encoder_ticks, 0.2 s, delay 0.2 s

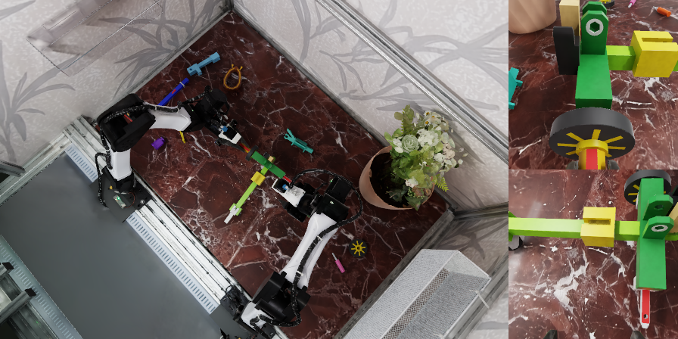R joints 12 113 96 -71 -40 -92, 350 -121 141, -12 64 -76, 97 23 4, 44. L joints -8 114 54 14 64 51, 377 98 70, 17 -93 -31, -98 -14 -13, 17. Camera 179 -152 1166, 15 15 -98, 71 -70 0
2183,3339,3137,1235,1588,999,44,1959,3346,2659,2212,2776,2626,17

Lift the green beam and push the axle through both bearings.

2190,3350,3191,1196,1686,1184,44,1961,3411,2678,2095,2837,2721,0
